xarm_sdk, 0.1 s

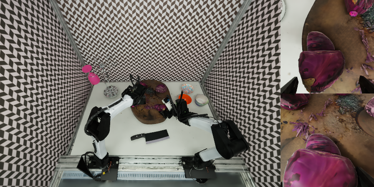R 352 -115 102, 57 57 -59, 70 -71 -1, 83. L 408 99 140, 55 6 -84, 8 -100 -1, 93. Camera -112 46 882, 62 2 -78, 1 -100 -2
right.set_servo_cartesian([352.4, -115.2, 102.3, -179.2, -54.0, 43.8])
right.set_gripper_position(747)
left.set_servo_cartesian([407.6, 99.0, 139.6, -179.1, -33.4, 4.2])
left.set_gripper_position(840)

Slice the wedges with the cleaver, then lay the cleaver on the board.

right.set_servo_cartesian([352.4, -115.2, 102.5, -179.2, -54.0, 43.8])
right.set_gripper_position(656)
left.set_servo_cartesian([379.3, 101.9, 161.3, -179.1, -34.9, -7.8])
left.set_gripper_position(850)
